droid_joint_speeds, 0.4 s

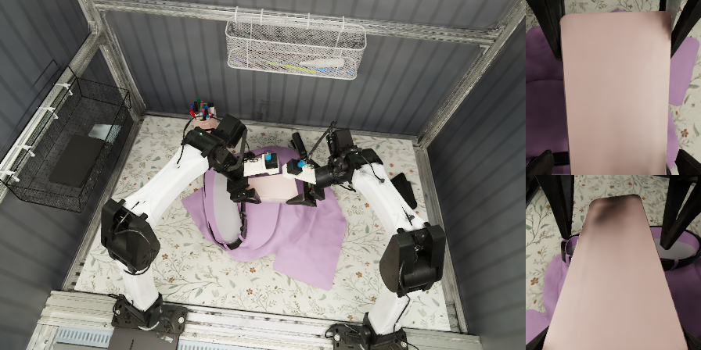R joints 18 106 94 -58 -50 -72, 346 -49 216, -5 79 -61, 99 13 9, 82. L joints -26 106 103 -67 31 51, 337 45 220, 3 -59 -81, -99 -11 5, 87. Camera -97 4 971, 53 3 -85, 10 -100 3

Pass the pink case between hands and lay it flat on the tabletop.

[-0.17, -0.35, -0.56, 0.34, 0.02, 0.19, 0.19, 0.17, -0.25, 0.01, -0.17, -0.05, -0.10, 0.06]
